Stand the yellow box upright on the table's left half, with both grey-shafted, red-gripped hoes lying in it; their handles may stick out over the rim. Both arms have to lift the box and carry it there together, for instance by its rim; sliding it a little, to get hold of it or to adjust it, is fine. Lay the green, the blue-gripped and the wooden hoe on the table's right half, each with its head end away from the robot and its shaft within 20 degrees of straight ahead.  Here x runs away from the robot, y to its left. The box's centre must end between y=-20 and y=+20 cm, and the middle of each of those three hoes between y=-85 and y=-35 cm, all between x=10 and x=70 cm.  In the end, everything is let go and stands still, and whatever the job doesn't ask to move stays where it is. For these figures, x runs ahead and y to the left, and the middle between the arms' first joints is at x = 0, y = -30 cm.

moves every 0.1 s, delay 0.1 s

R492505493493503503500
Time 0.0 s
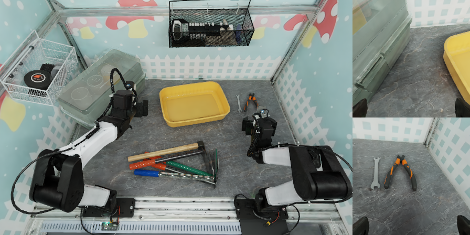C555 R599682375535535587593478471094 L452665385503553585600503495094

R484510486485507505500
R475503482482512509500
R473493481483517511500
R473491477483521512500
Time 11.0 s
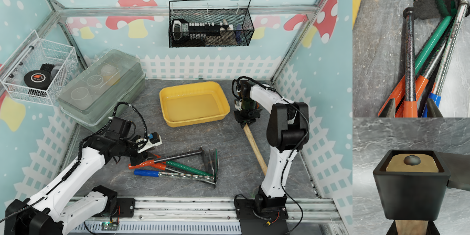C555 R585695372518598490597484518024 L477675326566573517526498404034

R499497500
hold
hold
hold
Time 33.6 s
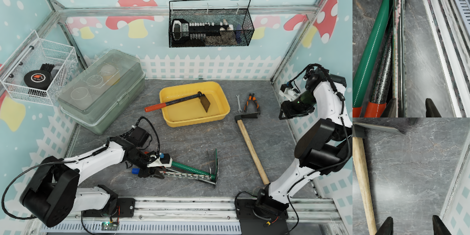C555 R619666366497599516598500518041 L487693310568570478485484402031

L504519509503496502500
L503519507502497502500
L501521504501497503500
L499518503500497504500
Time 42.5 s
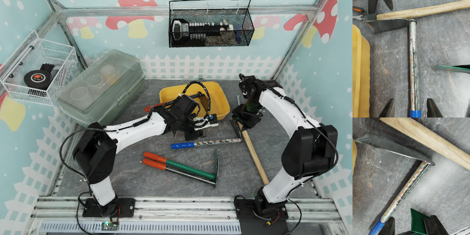C555 R568675358494600501559505419037 L529670349567573515509512401034

R455508488496531503500 L454489460490510507500
R452509487495531503500 L447507451489516505500
R455510487495532503500 L441523446488519505500
R464511489494531502500 L439533439486522505500
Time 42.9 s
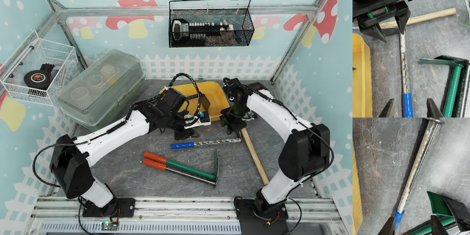C555 R551676354489599501533504406037 L516658337571570506498510401034

R470511490494528501500 L442531437486524503500
R483509493495521500500 L450526443489522501500
R493506497497514499500 L457522448491521500500
R500504499498508499500 L471519461491515501500
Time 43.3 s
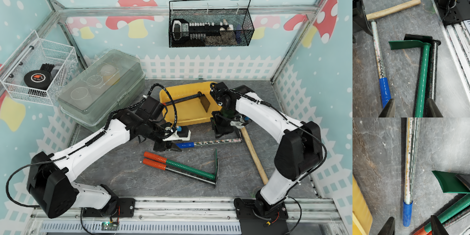C555 R543677352487599499515501401037 L503661326573568491481507402034

R502504499499505498500 L481518473491510503500
R502504499499503498500 L488518480491506505500
R502504499 L489519484490503506500
R503504499 L489520485490502507500
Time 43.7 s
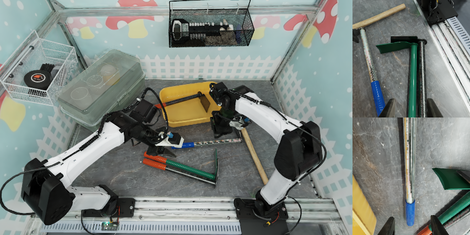C555 R543677352487599499510501400037 L500660321574565484472509404034

R503503499 L489520486490501508500
R503502499 L490518488491500507500
R503502499 L493513492493500506500
R503502499 L496509496495500504500
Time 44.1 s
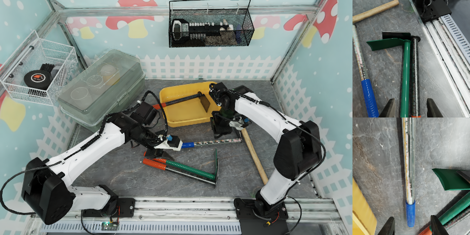C555 R543678352488599499509500400037 L497664318571567479470502405034

R502501498 L498504499497500502500
hold
hold
hold
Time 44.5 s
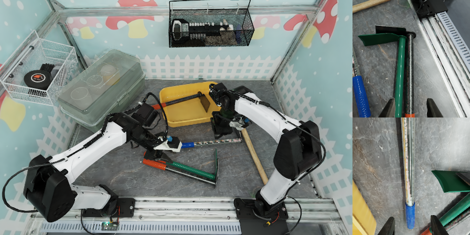C555 R544678352489599499509500400037 L496665317570568477470498405034

L501498501
L501498501
L501498501
L501498501
L501498501
hold
L501499501
R500513505501499501500
R499526510503499502500
R500541513503499503500
R499548516503498503500
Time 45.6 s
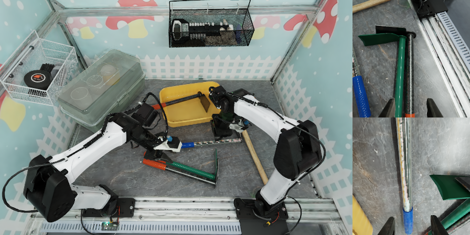C555 R544685350490599497509498400037 L497665317570568477470498405034

R499542516503498503500
R497532515504498504500
R494523514505498504500
R494521513505499504500
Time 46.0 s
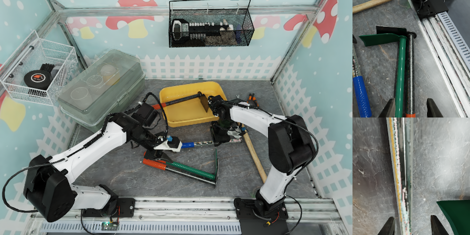C555 R546698352490599496510497401037 L497665318570568477470498405034

R495522509503499504500
R496523506501499503500
R496515506501499503500
R496508507502499503500
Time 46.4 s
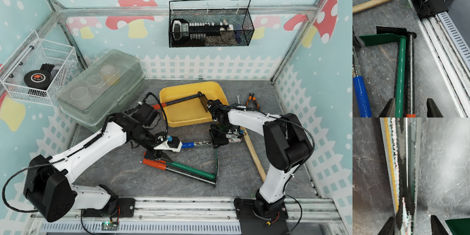C555 R546704352490599496510497401037 L497665318570568477470498405034

R496502507502499503500
R496501506502499503500
R497501505501499503500
R497501505
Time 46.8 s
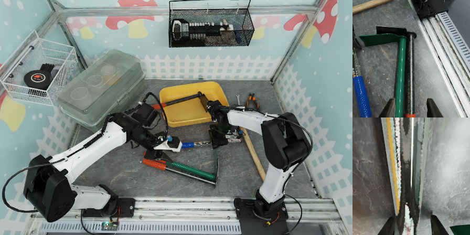C555 R546705353490599498511499401037 L497665318570568477470498405034

R498501503
R498501502
R498500501
hold
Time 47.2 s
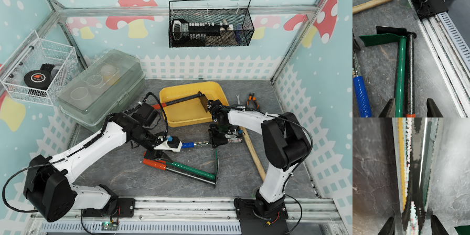C555 R545705353488599498511499401037 L497665318570568477470498405034

hold
hold
hold
R500500500500501499464
R501500499500501499464
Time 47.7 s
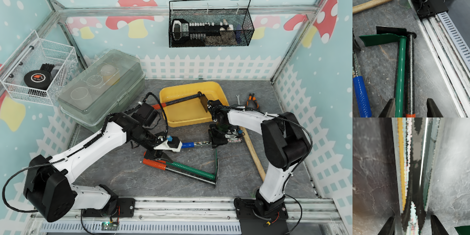C555 R545705353488599498511499401020 L497665318570568477470498405034

R501493499499501499481
R502487497499500499481
R503476495498500499481
R503466495498501498490
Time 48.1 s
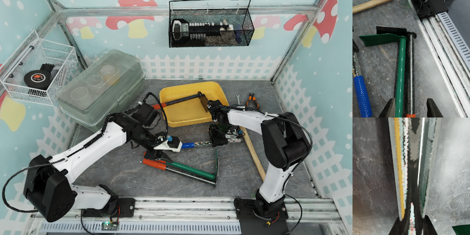C555 R545704352489599495511496401020 L497665318570568477470498405034

R502446497
R502429498
R507419498502499500490
R513418496503498501490
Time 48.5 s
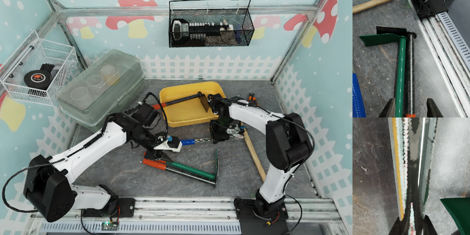C555 R545690354488599495511496401020 L497665318570568477470498405034

R524440493502490500490
R532460490500483499490
R538477489500476499490
R540483491501472500490
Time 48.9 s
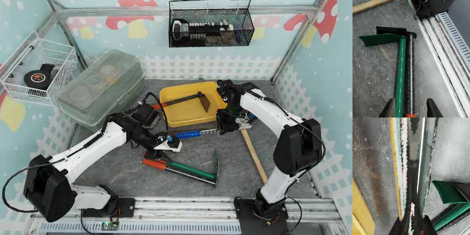C555 R553678354489599493521496402020 L497665318570568477470498405034

R541484493503470501490
R541485492503469501490
R541487490503468500490
R542489489502468500490
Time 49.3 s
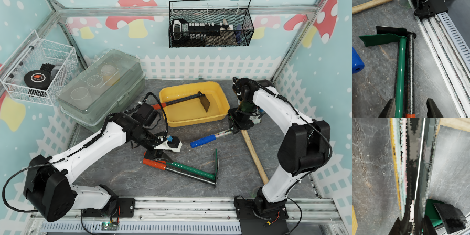C555 R566676354489599491545497411020 L497665318570568477470498405034

R543490489502467500490
R544490490503467500490
R543490490503467499490
R542490490503467499490
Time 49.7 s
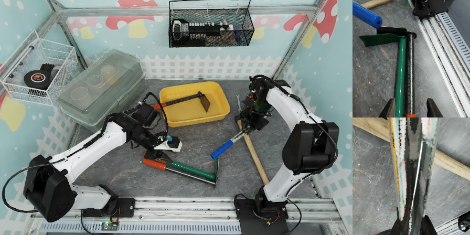C555 R580677353490599489567498426020 L497665318570568477470498405034

R541490490503467499490
R541490491502467499490
R542491491502467499490
R542492493502467499490
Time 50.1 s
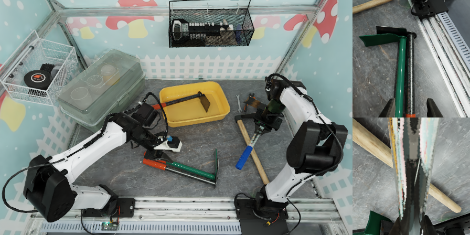C555 R594677352493599488585499447020 L497665318570568477470498405034

R542492495502467499490
R542493497502467498490
R542494499501467498490 L501499501501500500500
R542495499502467498490 L501499502
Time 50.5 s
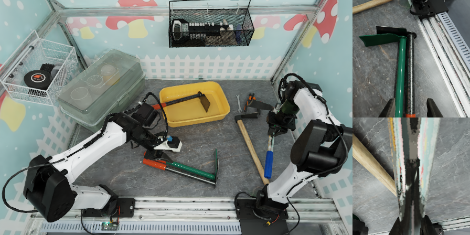C555 R608677350497599487596500472020 L497665318570568477470498405034

R541498502503468498490 L502510502502500498500
R539501504504468497490 L502522503502500497500
R538516507504473497490 L501535498500501497500
R539531509505478496490 L499541495498501498500
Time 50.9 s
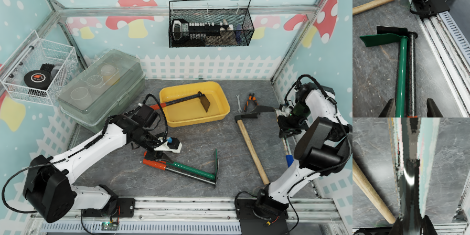C555 R620680349500599487600500499020 L497670317571567477470499405034

R530542504502484498490 L500528498
R520547498499488499490 L501516502
R511529501500492499490 L502507504
R506511505503495498490 L501506503
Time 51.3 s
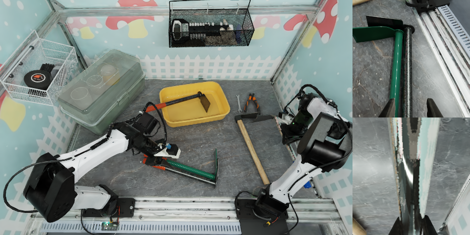C555 R627693347501599485600501510020 L497675316572565476469499405034

R505497507504497498490 L499507501
R503494504504498498490 L499508500
R502494501 L498508499
R501494500 L499506499
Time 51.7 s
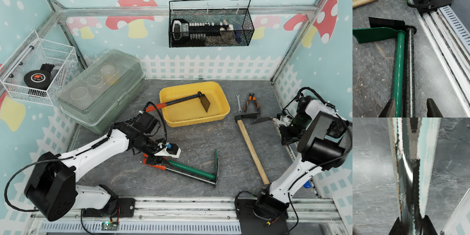C555 R628696349502599486599500513020 L497676317572565477469500405034

R501494500 L499503499
R500494499
R500494500
R500495500
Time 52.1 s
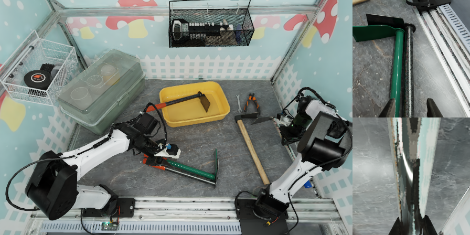C555 R628695349502599487599499513020 L497677316572565476469499405034

R500497500
hold
hold
hold
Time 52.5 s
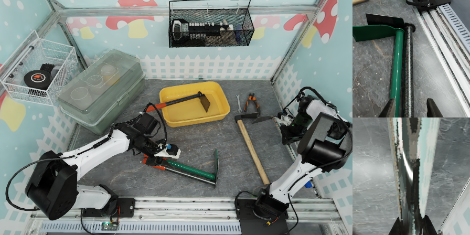C555 R628694349503599488599498513020 L497677316572565476469499405034

R501510501
R502520502501500499490
R502526501
R502528502
R503525503500500500490 L501499501
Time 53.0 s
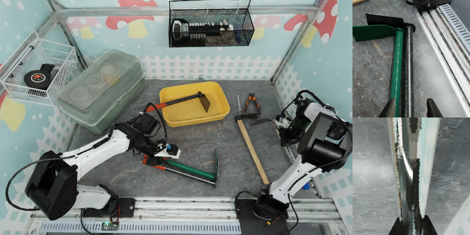C555 R628698348503599488599498513020 L497677316572565476469499405034

R502525503 L501498502501500500500
R502521502 L505514503503500504500
R501517501 L509529503505500508500
R501512502 L510545502506499512500
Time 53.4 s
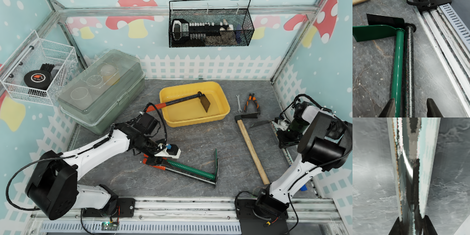C555 R628703348504599489599498513020 L498680316571566476468500405034

R501510502 L509552501506498516500
R499510499497500502516 L507541506506497512500
R499510498496500502516 L505529510506496508500
R498496496496500502514 L504520511505496504500
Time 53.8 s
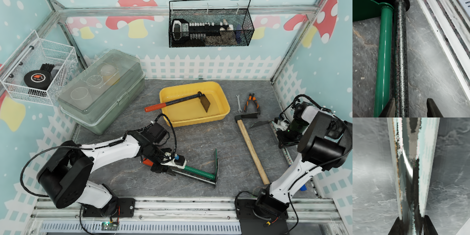C555 R628704348504599489599498513034 L499694314562575476467497406034

R497483495496500502500 L504517508504497503500
R497469495496500502500 L505518505503498502500
R497458496497500502500 L505518504503498502500
R497447496 L504518503502498502500
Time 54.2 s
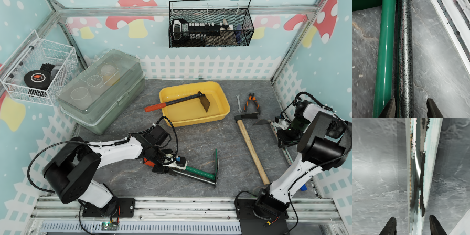C555 R628699348502599487599499513034 L500698315561576478468498405034

R497442495 L503518502502498503500
R498448496498500501500 L502514502501498503500
R498455497499500500500 L501509502501498503500
R497474495 L501505502501498502500
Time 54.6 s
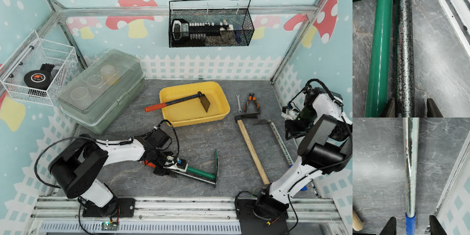C555 R629680350504599490599497513034 L501702315561576478468498405034

R497487494 L500504502
R497495494497500502500 L500504502501499503500
R498497497 L500503502501499503500
R499497499 L500503502
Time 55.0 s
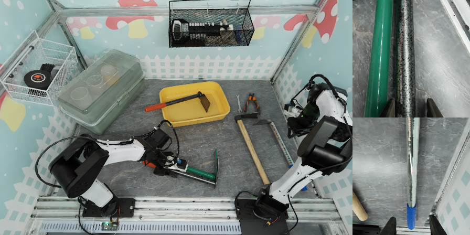C555 R628678348503599488599499513034 L500703315561577479469498405034

R500497500 L501501502
R500498501 L501500502
L501499502
L502498502
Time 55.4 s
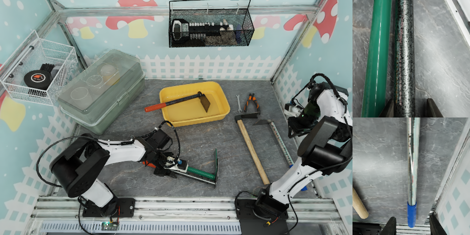C555 R628677348503599488599499513034 L500704315559578479469498405034

L502498502
L502498502
L501498501
hold
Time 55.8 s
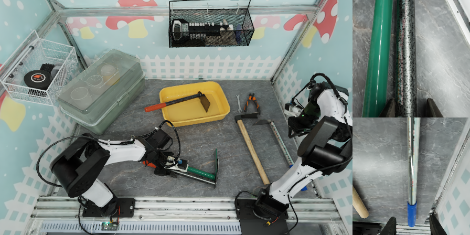C555 R628677348503599488599499513034 L501704315559578480470498405034

hold
hold
L500500500500500499466
L500500500500500500466
L500496497499500500480
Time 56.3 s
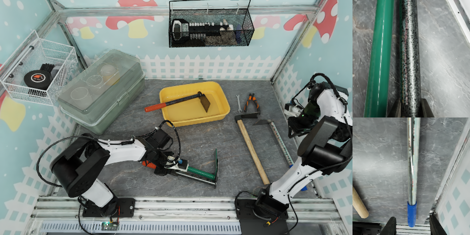C555 R628677348503599488599499513034 L501703316559578480470499405021

L502492496499500501480
L501483494498500501480
L501476493498500502490
L499458493498500501490
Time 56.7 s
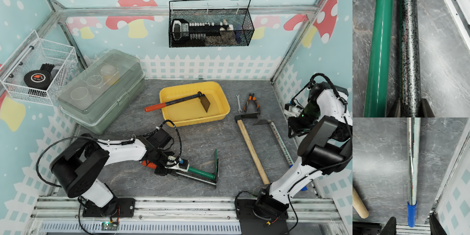C555 R628677348503599488599499513034 L500702314557580479470496405022

L500442494498501499490
L503426496499501496490
L505418497499501495490
L506425511500498496490
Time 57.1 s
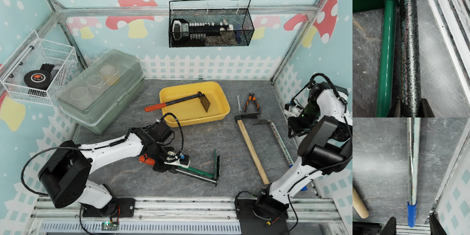C555 R628677348503599488599499513034 L500685315555581480471496404022

L507434525500495497490
L508456544500491499490
L509475560499488501490
L509489566499486503490
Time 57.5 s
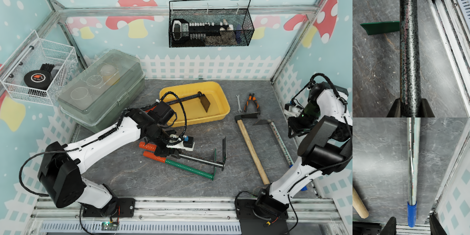C555 R628677348503599488599499513034 L503669327555582485478497402022

L509491567500485504490
L510486567501486503490
L511483568502486501490
L510483569502485501490
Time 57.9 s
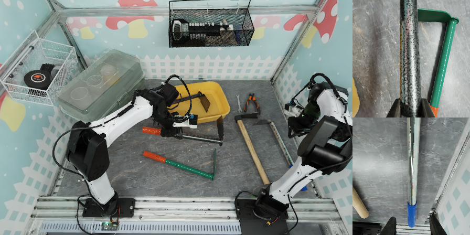C555 R628677348503599488599499513034 L506670350548587492494494400022

L508486567501485503490
L507487566501484504490
L506488566501484504490
L502487559502486502490
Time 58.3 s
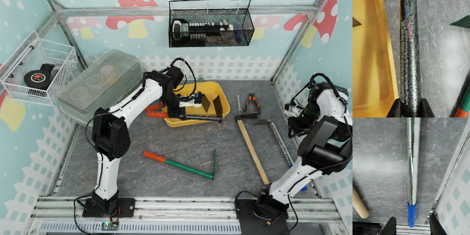C555 R628677348503599488599499513034 L509669370543590499508495400022

L498486552503488500490
L495487530502492499490
L496489512501496498490
L498490499
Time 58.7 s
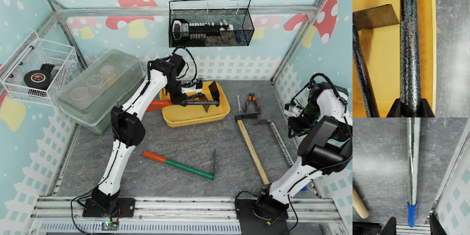C555 R628677348503599488599499513034 L509668386540592507520499402022

L501489499501500497490
L504487503503500496490
L505487504504500495490
L506487505504500495490
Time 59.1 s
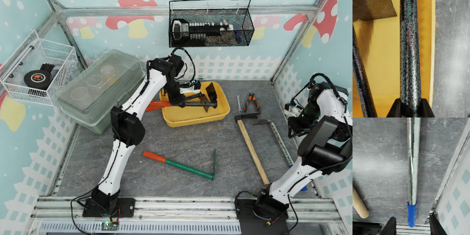C555 R628677348503599488599499513034 L507669385538593505521496402022

L505488505504500495490
L505488503503500496490
L504489502503500496490
L503490500502501497490
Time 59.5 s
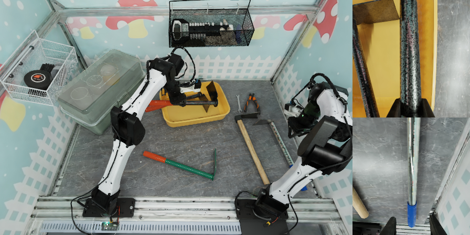C555 R628677348503599488599499513034 L508668386539592506522497402022

L502491500502501498490
L501492498
L500493499
L499493499
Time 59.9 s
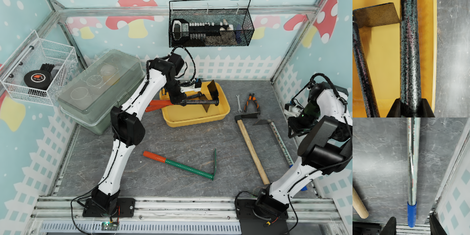C555 R628677348503599488599499513034 L508667386541591507521498402022

L499495499
L500497499
hold
L499502500
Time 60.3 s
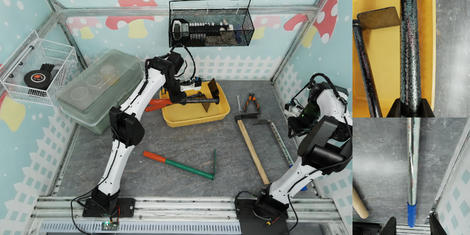C555 R628677348503599488599499513034 L509665386542591508521499402022

L499504499
L499505499
L500505499
L500505500
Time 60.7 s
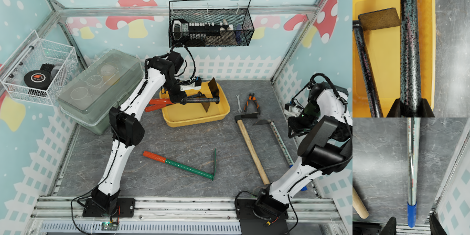C555 R628677348503599488599499513034 L508665386542591508521499402022

L500505500
L499505500
L505517504501500499490
L510530507504499498490
L512542505504499498490
L516540505506499497490
L519533507508499496490
